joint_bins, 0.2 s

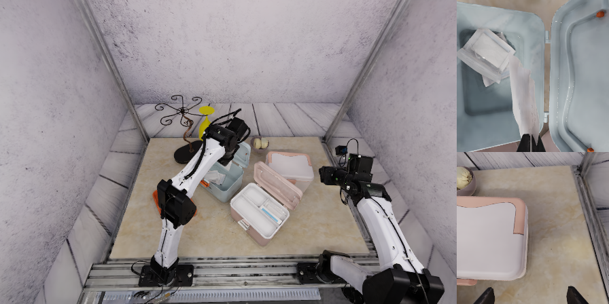R joints -10 62 57 -35 -5 -4, 329 -351 245, 76 -5 -65, -7 -100 0, 61. L joints -35 120 131 -80 -16 -85, 412 76 246, 44 4 -90, 73 -60 33, 1. Camera -121 75 900, 65 -2 -76, -2 -100 1

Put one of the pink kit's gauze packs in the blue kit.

128 128 128 128 128 128 174 128 129 130 126 128 128 0
